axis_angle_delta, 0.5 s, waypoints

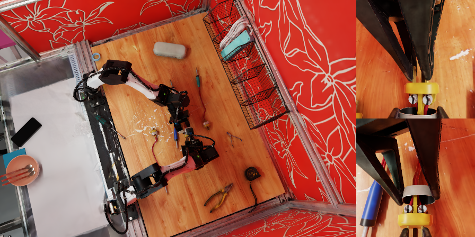R 387 -130 54, 6 73 -68, 99 -10 -2, 14. L 392 -80 45, 19 -80 -57, -94 2 -34, 35. Camera 246 -350 1400, 9 24 -97, 94 -33 1

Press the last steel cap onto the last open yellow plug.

right position: 0.0 0.1 0.0; rotation: -0.31 -0.24 0.92 0.2; gripper: 0.7
left position: -0.5 -1.1 -0.2; rotation: 0.69 0.52 -0.51 1.4; gripper: 2.4
